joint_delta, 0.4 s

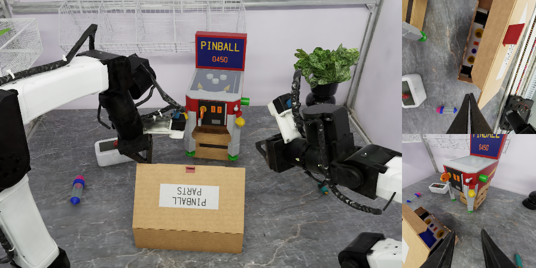R joints 37 40 29 -12 8 3, 251 -152 209, 82 43 -38, 46 -89 0, 44. L joints -30 88 81 -73 11 50, 247 124 172, 4 -24 -97, -99 -15 0, 0. Camera -357 22 678, 81 -3 -58, -4 -100 0

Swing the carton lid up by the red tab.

R500500500500500500499 L440365450434513491500
